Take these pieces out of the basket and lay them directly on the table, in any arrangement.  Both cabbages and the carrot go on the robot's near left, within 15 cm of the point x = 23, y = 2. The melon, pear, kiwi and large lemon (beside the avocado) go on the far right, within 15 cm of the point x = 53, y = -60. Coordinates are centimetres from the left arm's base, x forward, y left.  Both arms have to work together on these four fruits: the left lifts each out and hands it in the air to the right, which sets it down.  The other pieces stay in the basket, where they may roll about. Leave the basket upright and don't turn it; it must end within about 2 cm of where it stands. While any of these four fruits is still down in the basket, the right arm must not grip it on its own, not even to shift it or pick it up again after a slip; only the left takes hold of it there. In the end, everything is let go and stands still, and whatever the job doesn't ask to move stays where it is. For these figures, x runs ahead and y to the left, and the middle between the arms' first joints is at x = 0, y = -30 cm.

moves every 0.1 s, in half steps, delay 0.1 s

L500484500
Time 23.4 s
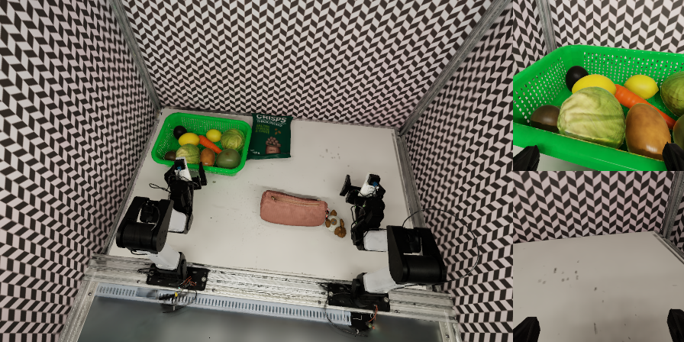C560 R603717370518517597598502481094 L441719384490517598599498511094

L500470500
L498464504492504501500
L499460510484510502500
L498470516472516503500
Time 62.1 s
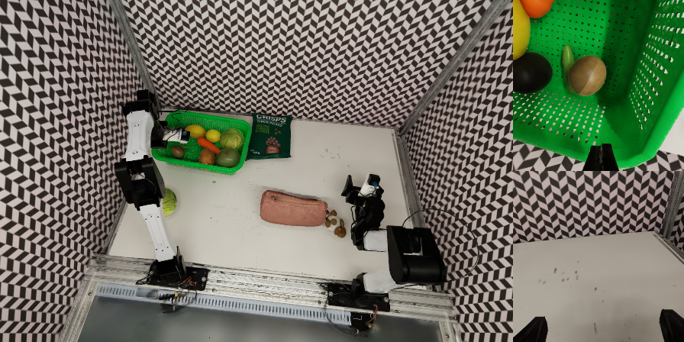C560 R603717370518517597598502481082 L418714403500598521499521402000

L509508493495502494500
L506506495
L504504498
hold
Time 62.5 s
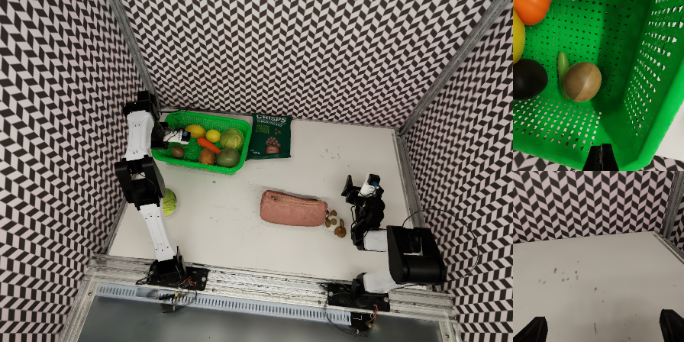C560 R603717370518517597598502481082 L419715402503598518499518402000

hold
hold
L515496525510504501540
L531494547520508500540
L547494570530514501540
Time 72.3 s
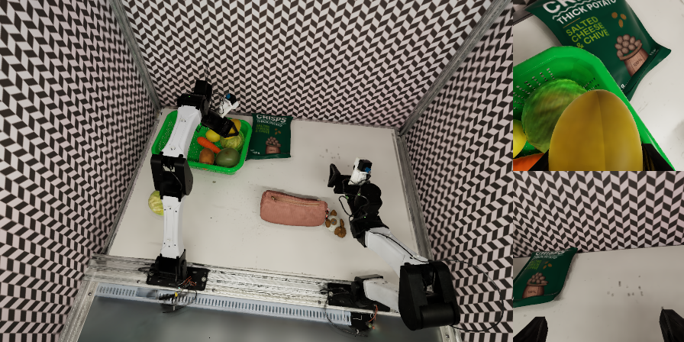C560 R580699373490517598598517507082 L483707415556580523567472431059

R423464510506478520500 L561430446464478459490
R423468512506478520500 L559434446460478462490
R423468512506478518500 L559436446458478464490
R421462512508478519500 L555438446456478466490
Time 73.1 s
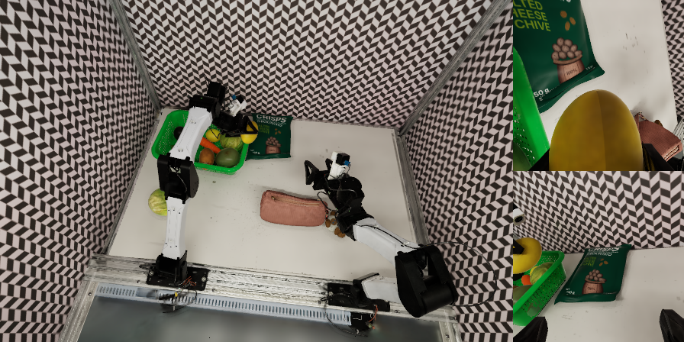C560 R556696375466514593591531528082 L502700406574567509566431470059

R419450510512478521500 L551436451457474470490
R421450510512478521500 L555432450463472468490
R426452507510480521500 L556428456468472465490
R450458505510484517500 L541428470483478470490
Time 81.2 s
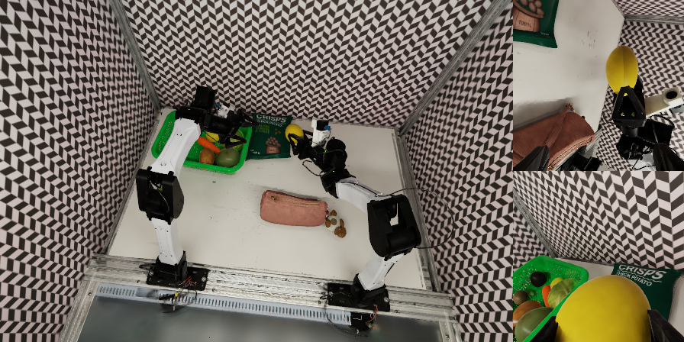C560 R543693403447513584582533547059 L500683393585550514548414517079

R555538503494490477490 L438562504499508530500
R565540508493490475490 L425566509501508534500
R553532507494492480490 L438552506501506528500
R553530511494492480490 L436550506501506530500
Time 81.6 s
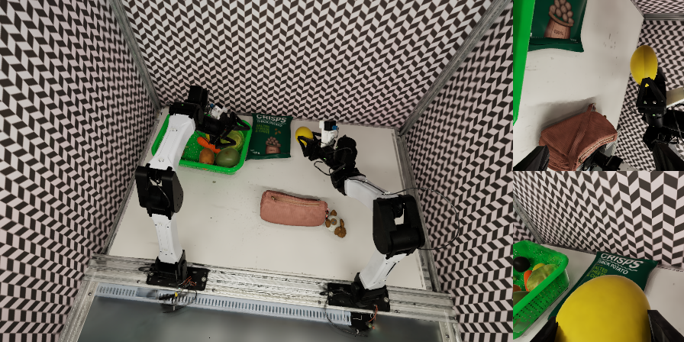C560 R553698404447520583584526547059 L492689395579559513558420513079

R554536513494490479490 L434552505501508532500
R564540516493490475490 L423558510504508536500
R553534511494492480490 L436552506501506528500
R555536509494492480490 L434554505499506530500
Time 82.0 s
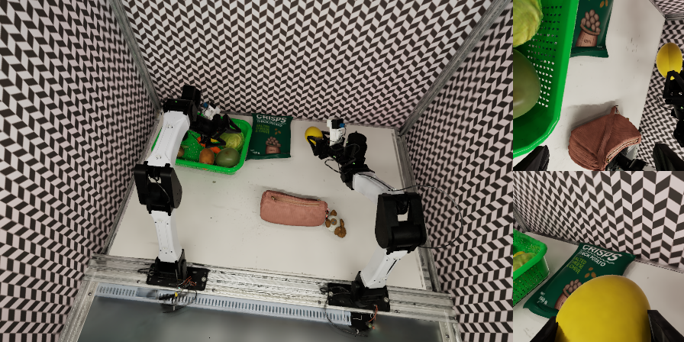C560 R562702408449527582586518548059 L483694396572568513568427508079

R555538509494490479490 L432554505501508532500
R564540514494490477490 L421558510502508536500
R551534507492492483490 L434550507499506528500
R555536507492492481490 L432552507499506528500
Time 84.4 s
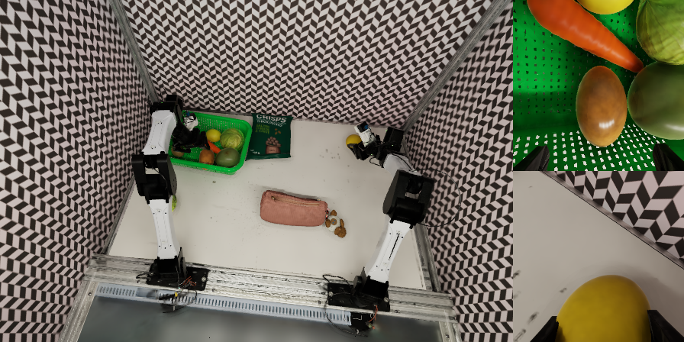C560 R611731423465557574582481553059 L450721401534594507594467495079

R514530497496498498490
R514526499
R514520499
R514520499
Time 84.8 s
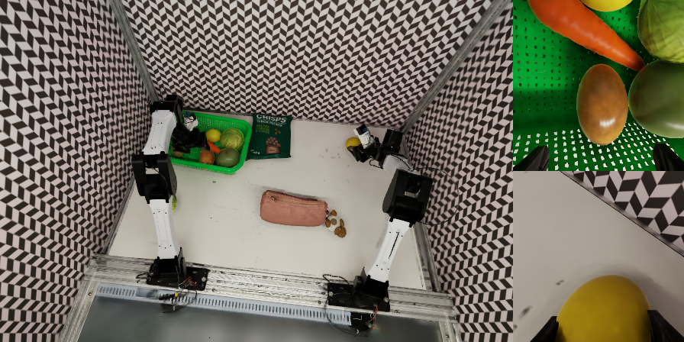C560 R612735423465559573582481554059 L449721401534594506594467495079

R512518497
R510518495
R507518493
R507518491
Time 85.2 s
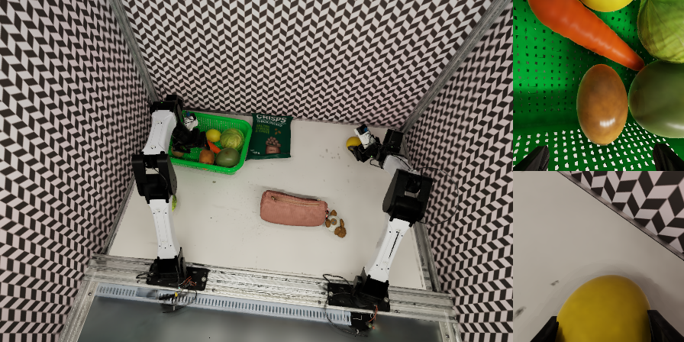C560 R613736424466558574582480554059 L449721401534594506594467495079

R507518491
R507518491
R503518492
R501518492494500501490
R501516492494502501490
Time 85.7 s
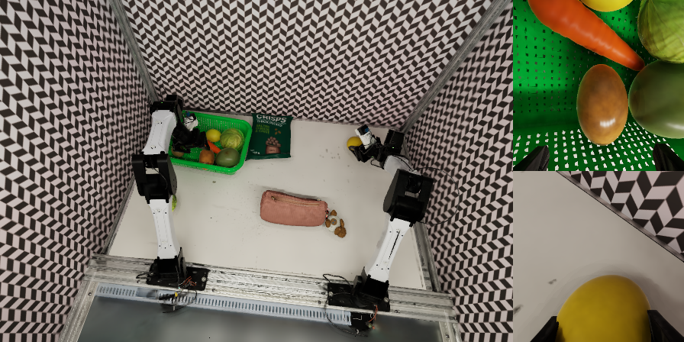C560 R613736424465557574581479554059 L449721401534594506594467495079

R501516492494502501490
R501516492494502501490
R501516492494502501490
R501516492494502501490
R501516492494502501490
R499516492494502501490
R499514492494502501490
R499514492494502501490
R499514492494502501490
R499514492
R499514492
R499514494494500501526 L510516495500498500485
R499512494496500500526 L517536492500498500485
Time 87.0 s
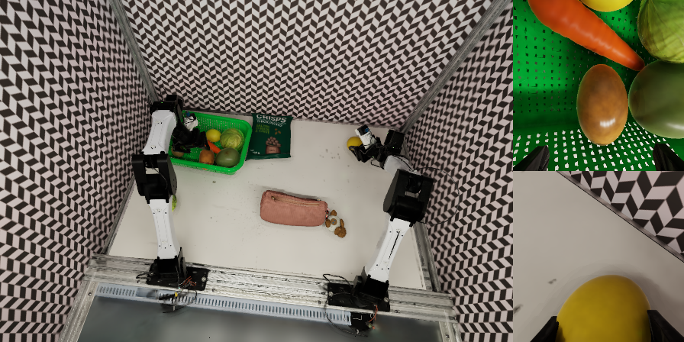C560 R613736423465557574581479554060 L449721401534594506594467495076

R500490484496500500523 L527560491500498500492
R499440486508498499500 L532562497
R497420494514496497500 L527532507508498501500
R501404490514496497500 L519518514512498501500
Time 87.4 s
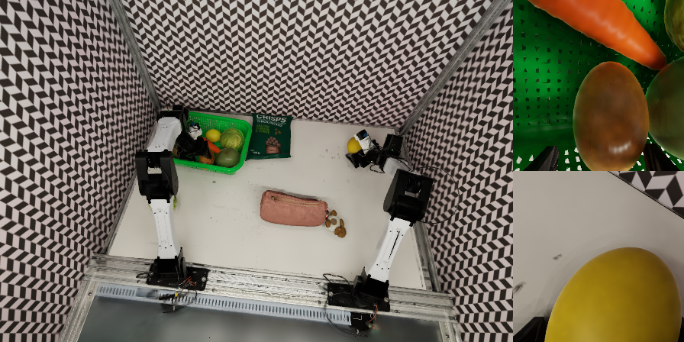C560 R614743419466564569583486554084 L453732398534594502594466497065

R502388496518496496500 L513514513510496501500
R502376498522494496500 L511520505506496501500
R501368506525494493500 L510514503
R499366512527494493500 L506506503
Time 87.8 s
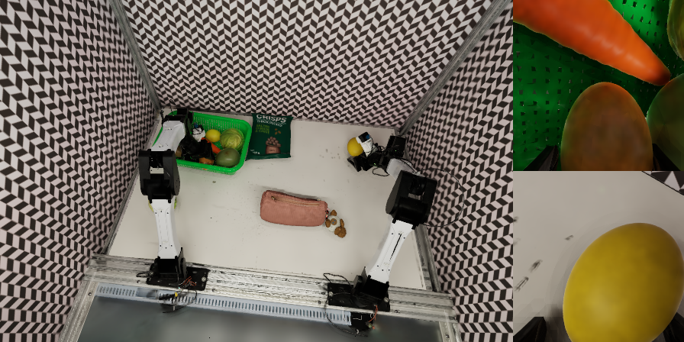C560 R615741414466567566584490554084 L455736400534594505594466496065

R495374513528494495500 L506502499
R495382513528494495500 L504500496
R497386512528494495500 L503500494
R497386514528492495500 L503500492
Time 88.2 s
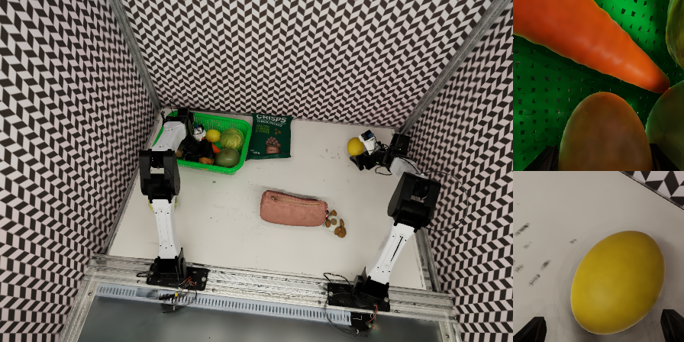C560 R616737412466568566584489554084 L455737401534594507594466496065

R498382516530492495500 L503500492
R496382519530492495500 L503498492
R494384521530492495500 L502492498
R492390523530492495500 L498490500
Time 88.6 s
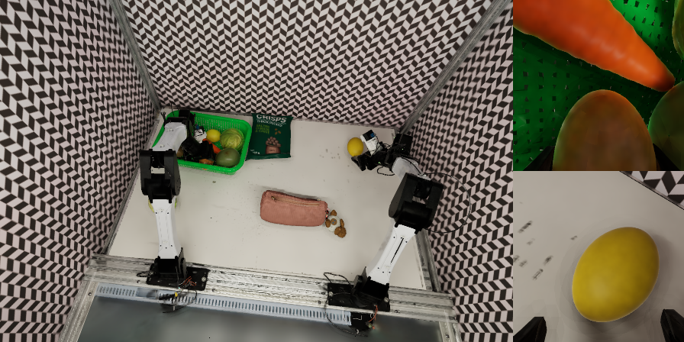C560 R616735410467568565584490553084 L456738400534594505594466497065

R490392525532492495500 L496488502
R492394525532492495500 L496488502
R492394525532492495500 L498488502
R492400525530492495500 L498492500
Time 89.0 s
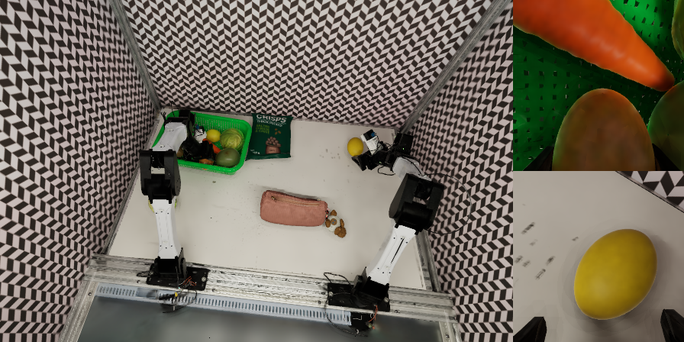C560 R616733410467567566584489554084 L456738400533594506594467497065

R494424523524494496500
R496456517516496498500
R497482510508498499500
R501496506
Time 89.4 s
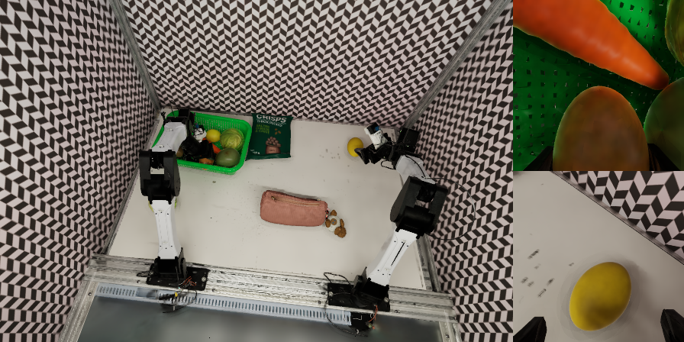C560 R616722413466560572582481554084 L456737400533594507594467496065

hold
hold
hold
hold
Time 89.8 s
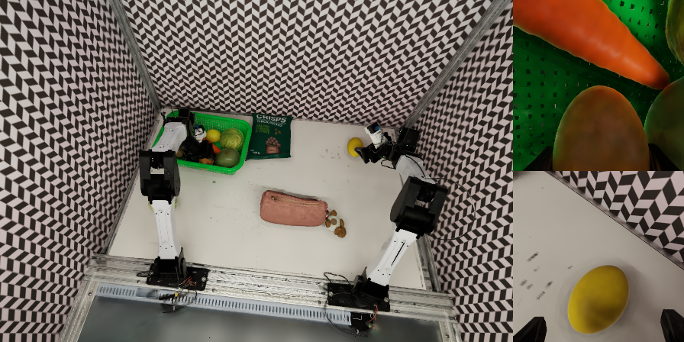C560 R616721413466559573582480554084 L456737400533594506594467496065

R502504500 L500502500500502500460
R502504500 L500500500500502500460
R500504500 L502500500500500500460
R500504500 L502502500500500500460
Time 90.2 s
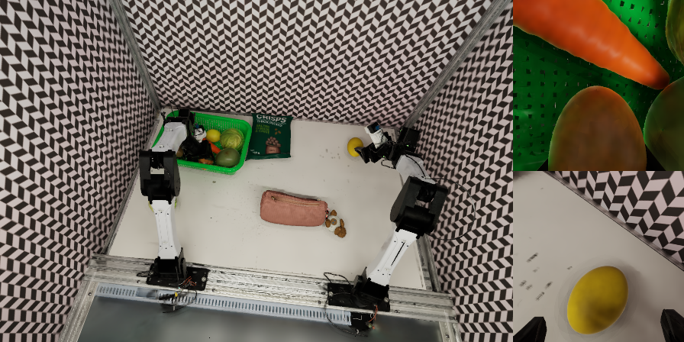C560 R616721414466559573582480554084 L456737400533594506594467496049

R500506500 L500500500500500500460
R502506500 L500500502500500500460
R502506500 L500500502
R502506500
R500506500
R500506500
R500506500
R502506500
R502506500
R502506500
R500504500
R500504500
R500506498
R500506498
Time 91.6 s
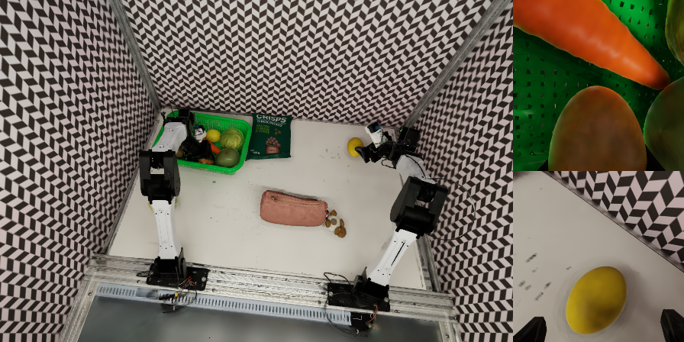C560 R616721414466559573582480554084 L456737400533594507594467496049

R500506498
R500506498
R500506498
R500504498
R500504498
R498504498
R498504498
R498504498
R500504498
R500504498
R500504498
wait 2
R489474495499500506500 L500482502
R481446490501500510500 L500462504
R458412480504502520500 L505430506500500498490
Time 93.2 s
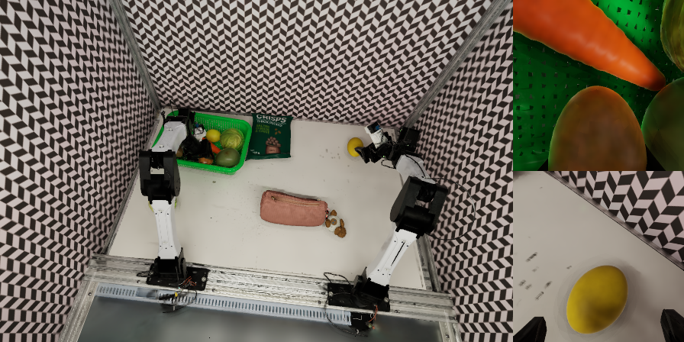C560 R616721413466560573582481554084 L456735401533594508594467496049

R437376474509502525500 L506412501499500494490
R406356463515500533500 L529400491498496482490
R419380472515498527500 L530434481494496482490
R408398467513498531500 L548430473495494474490
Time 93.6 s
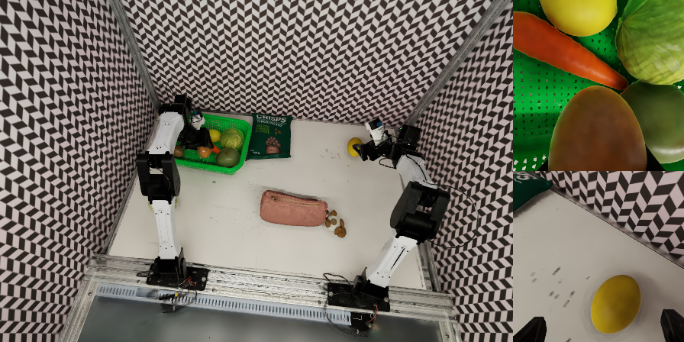C560 R608711409462556574585490552084 L457721405535593513593465494049

R417424470513502531500 L565432471495492468490
R410436461511502531500 L584420476496492464490
R408424465517502530500 L593410481500490462490
R436420482520502522500 L571422485501492470490
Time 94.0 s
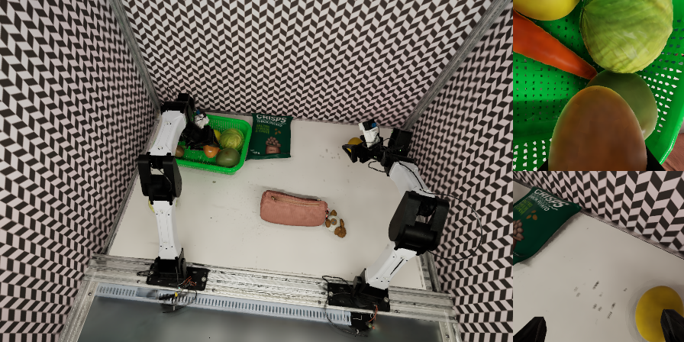C560 R595706403455551574586502551084 L465716402546589509589454499049

R438422482520502522500 L571428483501490468490
R436428478520504522500 L575430485499490466490
R420436468519502526500 L587428483496488464490
R438436478518502518500 L569442485497492470490
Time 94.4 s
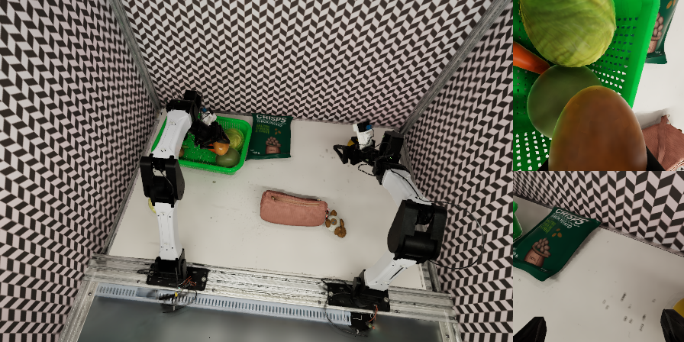C560 R585703399451544575586510550084 L476709400556582509582443504049

R442430482520506520500 L575444485497492468490
R442430480520508520500 L575446485495490466490
R427434469520508524500 L585440484494488464490
R444436479520506520500 L567444487499492470490
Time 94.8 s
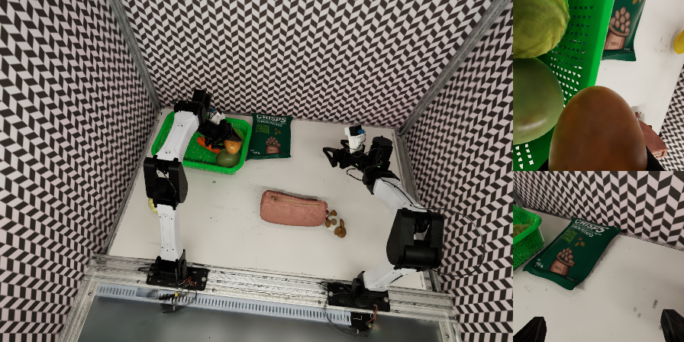C560 R574701395447537576585518550084 L487705398565575508575434510049

R448432481520508520500 L573438487499492468490
R448432479520510522500 L575436489499490466490
R435432470521510526500 L585434488496490462490
R445434477520506522500 L565440491499492468490
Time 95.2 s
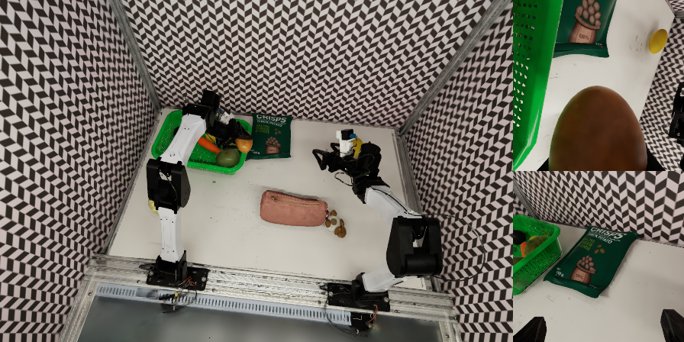C560 R563699390446531578584525549084 L498700397573567509566426516049

R450430479522508524500 L569438491501494468490
R447430477522510524500 L569436491499492466490
R435430468521510528500 L579432488498490464490
R449432475520508522500 L559436490501494470490
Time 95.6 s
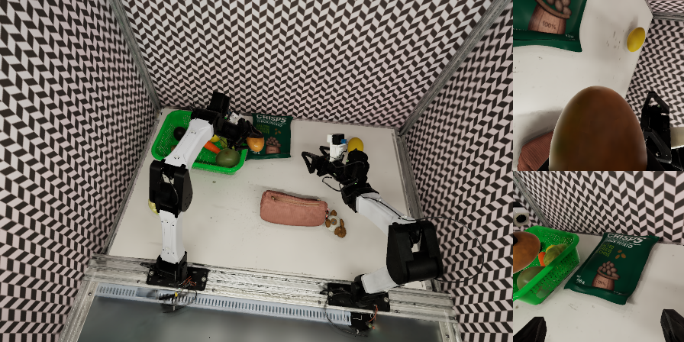C560 R553697386444525579582531549084 L508697395580559509556420522049

R458430478520510524500 L556436492503496470490
R464432479521512526500 L546438495503494472490
R459434476519512526500 L542442494503494474490
R457434474518508524500 L539444492504496476490
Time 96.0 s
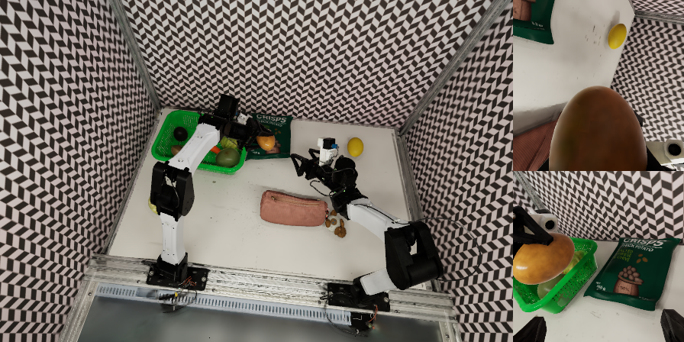C560 R543695382443518580580537548084 L517694394585551511547416527049

R481436486518510518500 L531446491508500481490
R491438489518510518500 L517452492509500485490
R493442489518508516500 L505456493509500487490
R486446485518506516500 L501460492509502489490
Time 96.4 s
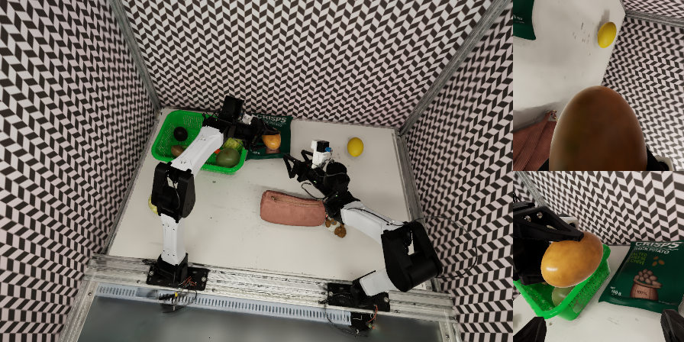C560 R537693380444513582578540548084 L521692394588547512542414528049

R486448485516506515500 L501462492509502491490
R489450487516506515500 L501464490509502491490
R489454487514506515500 L501468492507502493490
R491456487513504513500 L500478496506502495490
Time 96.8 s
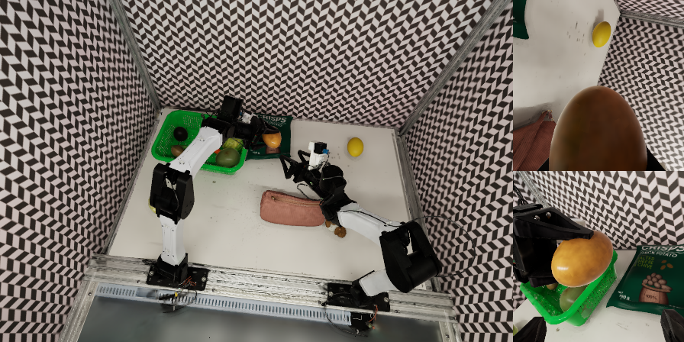C560 R534691379444509582577542548084 L522689394589544513540412526049

R491460487511504513500 L502492500
R495462490511504511500
R499466492511504509500 L500504502
R503468494511504509500 L500504502
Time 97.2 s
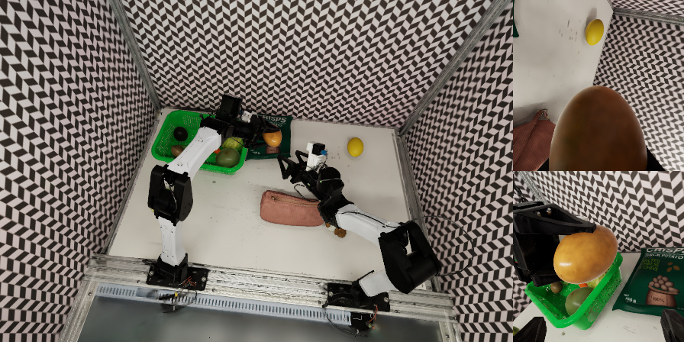C560 R532690378444507583576543548084 L522686393590542513538411524049

R506470495509504507500 L500504502
R503470494509502507500 L500504500
R503470494509502507500 L500504502
R501472494509502507500 L500504502
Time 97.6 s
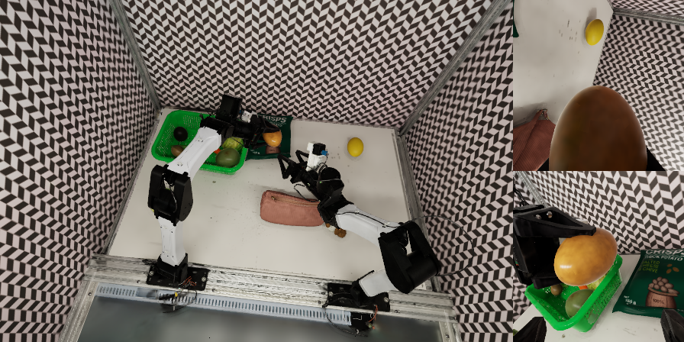C560 R532689378445506583576544548084 L522686393590542513538411524049

R501474494507502505500 L500504502
R502478496506500503500 L500504502
R502484498 L500504502
R502494500
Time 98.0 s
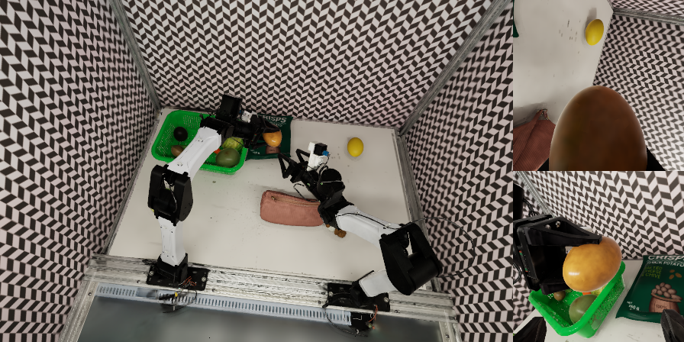C560 R532686377445502584576544548084 L522686393590542513538411524049

hold
R502504500
R500504500
R500504500
hold
L500504500
L500504500
L500506500
L500504500
L500504502
L500504502
L500504502
hold
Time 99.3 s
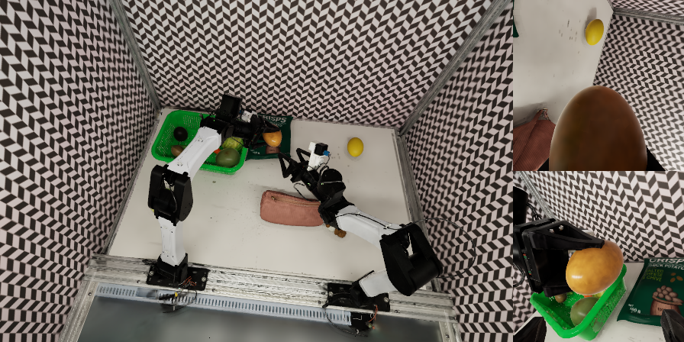C560 R532686377445501584575544549084 L522686393590542513538411524049

hold
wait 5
R485500516
R471498531
R459498552
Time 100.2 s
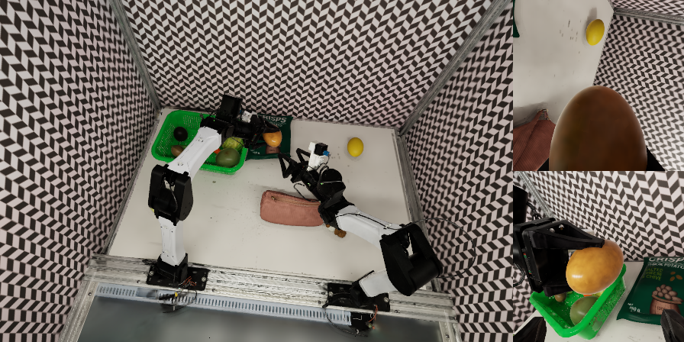C560 R532686377445501584576544549084 L522686393590542513538411524049

R448496563
R461496548
R466496544
R470496541
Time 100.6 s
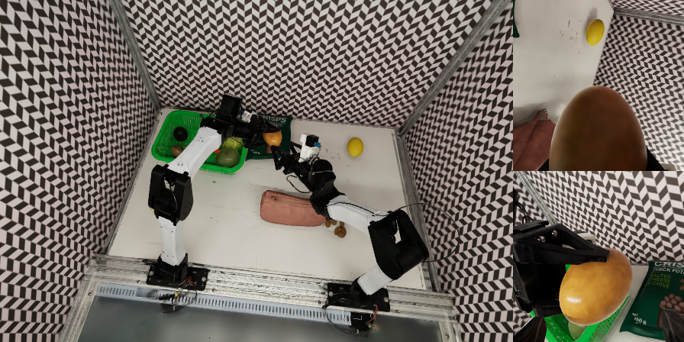C560 R526686385445502583575544549084 L522686393590542513538411524049

R468496543
R472500537
R475502531
R477502528
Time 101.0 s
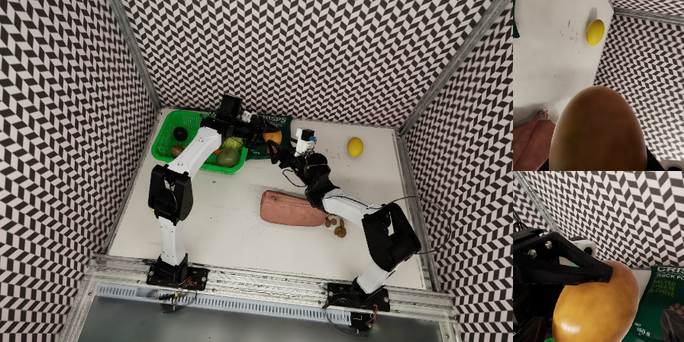C560 R523685390445501583575544549084 L522686393590542513539411524049

R478502526
R478502524
R478502524
R478502524
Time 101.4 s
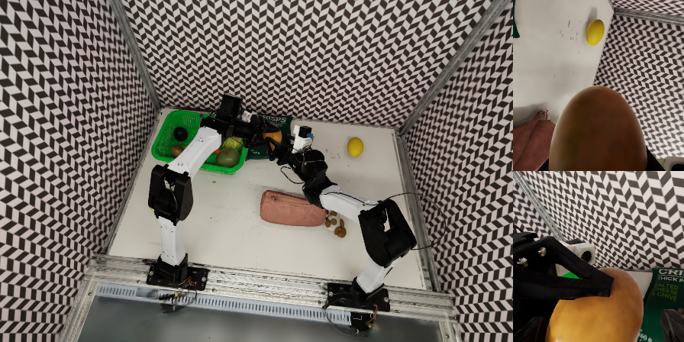C560 R522685393445501584575544549084 L522686393590542513539411524049

R480504520
R483504516
R487504511
R487502511
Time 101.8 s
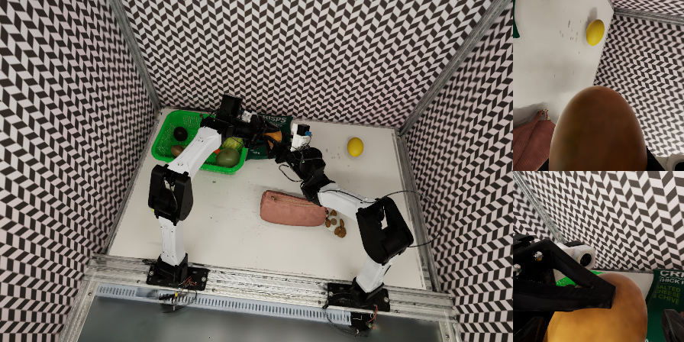C560 R520685394445502583575544549084 L522686393590542513539411524049

R487502511
R487502509
R491502507
R494502505
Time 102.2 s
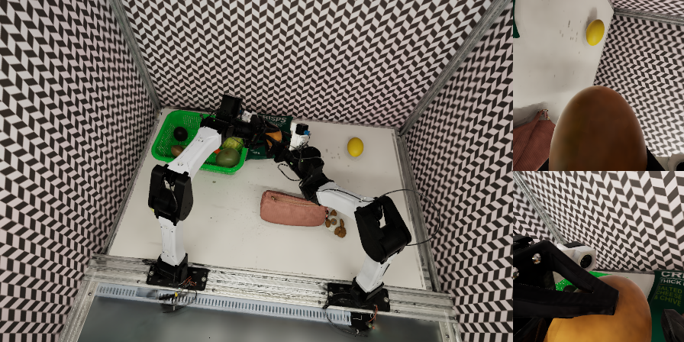C560 R519686395445501583575544549084 L522686393590542513539411524049

hold
hold
hold
hold
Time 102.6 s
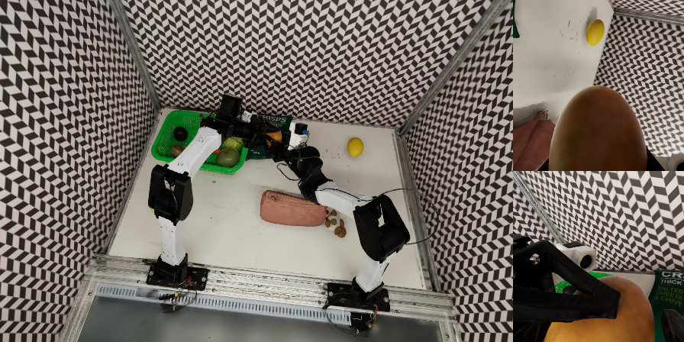C560 R519686396445501584576544549084 L522686393590542513539411524049

R500500500500500500460
R498500500500500500460
R498500502500500500460
R498500502500500500460
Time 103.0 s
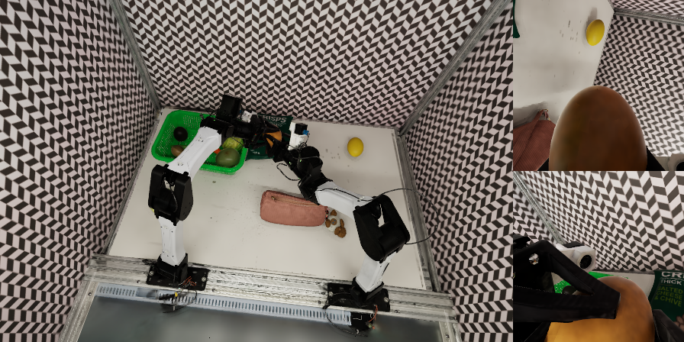C560 R519686396445501584576544549065 L522686393590542513539411524049

R498500502500500500460
R498500502500500500460
R498498500
R500498500
L500500498500500498540
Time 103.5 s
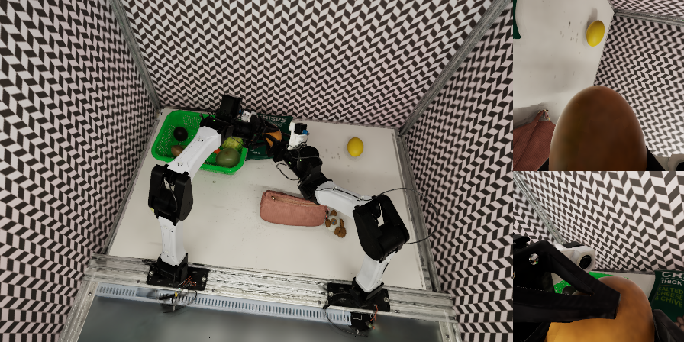C560 R519686396445501584576544549065 L521687394590542513539411524049

L500500498500500498540
L500500498500500498538
L500500498500500500508
hold
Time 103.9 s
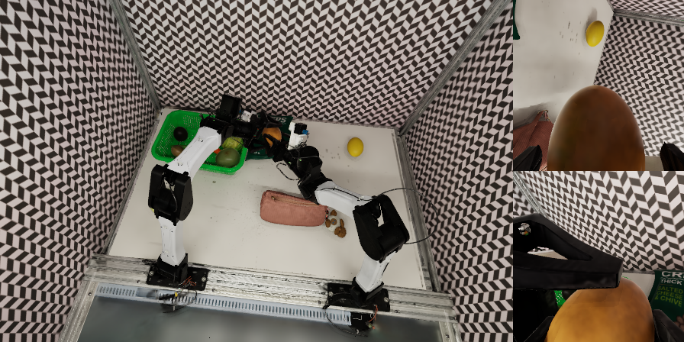C560 R519686396445502584576544548065 L522686394590542513538411524092

hold
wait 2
R516506502 L473490493
R535516507 L445476489
R535516507 L450474487
